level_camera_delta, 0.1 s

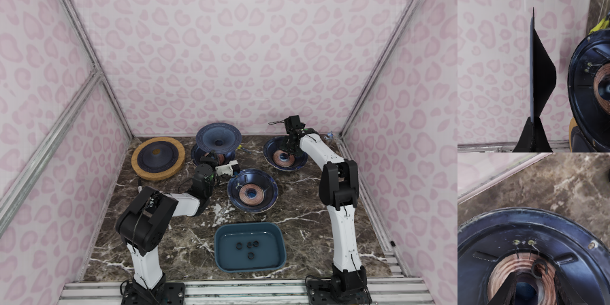R 302 826 702, 15 86 48, 90 8 -42, 37. L -61 712 586, 11 6 99, 0 100 -6, 2. Camera 906, 0 77 64, 100 0 0

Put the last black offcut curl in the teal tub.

R501507500499501499501 L500500500500500500499
